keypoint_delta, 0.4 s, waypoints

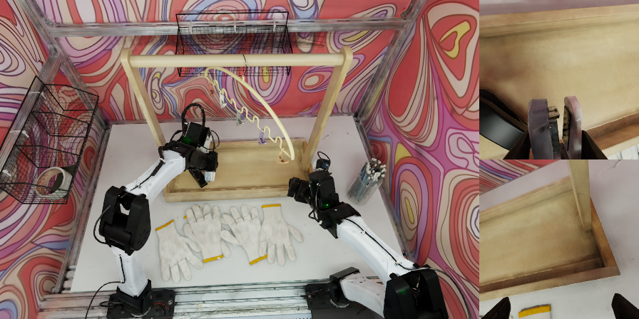R 211 850 463, -12 64 76, 95 30 -10, 93. L -112 866 557, 25 88 39, 96 -19 -18, 43. Camera 987, -1 83 55, 100 1 0

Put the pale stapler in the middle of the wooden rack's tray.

R500500500 L550517532474513478559497469
